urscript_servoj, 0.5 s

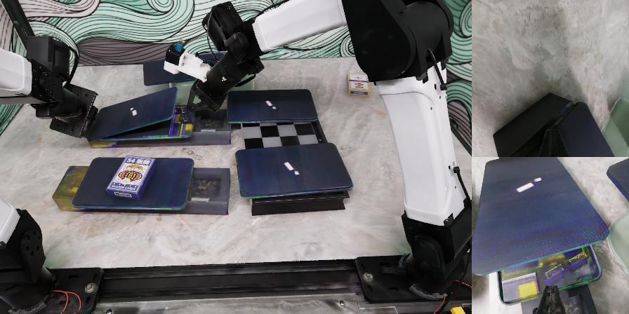R joints 38 122 90 -22 -24 -28, 378 77 86, 18 66 -73, 96 -27 -1, 0. L joints 1 90 42 -3 -1 -70, 380 312 57, 63 3 -77, 73 -34 59, 0. Camera -218 -13 508, 71 -1 -70, -3 -100 -2
servoj([0.6548, 2.1313, 1.5645, -0.3791, -0.4275, -0.4924]) # right
rq_move(255) # right
servoj([0.0200, 1.5657, 0.7268, -0.0478, -0.0221, -1.2140]) # left
rq_move(255) # left

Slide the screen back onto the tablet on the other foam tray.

servoj([0.0771, 1.5377, 0.7310, -0.0513, 0.0207, -1.1680]) # left
